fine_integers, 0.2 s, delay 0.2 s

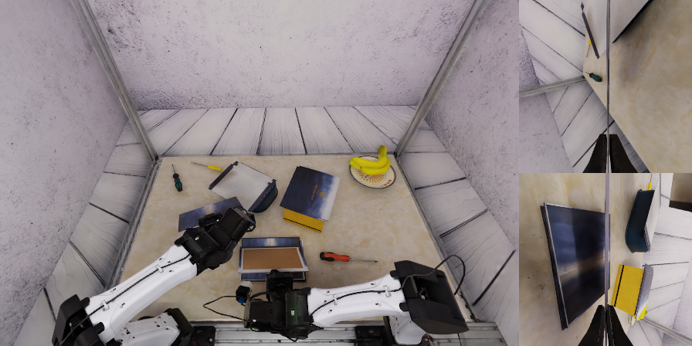R 152 28 111, 81 13 -57, 57 -1 82, 1. L 274 214 207, 77 29 -57, -52 -21 -82, 1. Camera -130 58 880, 66 1 -75, 0 -100 -2
15218,2791,11145,16204,17228,9848,139,27358,21366,20675,-18636,12732,-6828,146

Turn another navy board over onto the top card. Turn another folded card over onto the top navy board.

15497,2137,11418,15963,16861,9826,0,27039,21864,21127,-18449,12623,-6722,0
